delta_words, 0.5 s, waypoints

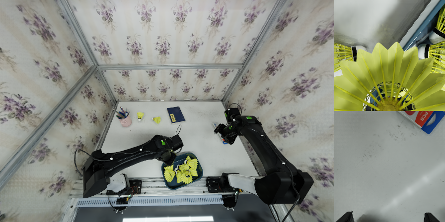R 355 627 313, 0 98 19, 72 13 -69, 67. L 10 679 186, 15 99 2, 83 -11 -55, 29. Camera 791, 1 76 65, 100 -1 0

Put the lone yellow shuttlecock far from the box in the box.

R tipaway 0 open 1 L right 50 down 2 near 40 tipaway 5 ccw 4 tipright 7 close 13
